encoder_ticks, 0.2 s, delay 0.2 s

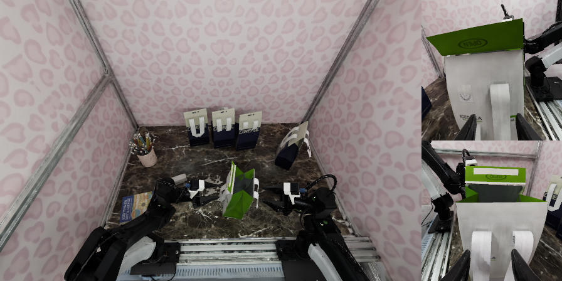R joints 2 27 9 19 -72 -1, 157 -135 227, 26 96 1, 96 -26 3, 44. L joints -28 63 15 50 59 6, 176 52 220, 7 -100 1, -99 -7 -11, 44. Camera -103 70 877, 63 0 -77, -2 -100 -1
2076,2350,2147,2267,1234,2032,44,1733,2765,2214,2612,2714,2115,44

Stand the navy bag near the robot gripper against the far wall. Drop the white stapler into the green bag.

1991,2344,2166,2249,1323,2064,44,1844,2680,2266,2248,2727,2278,44
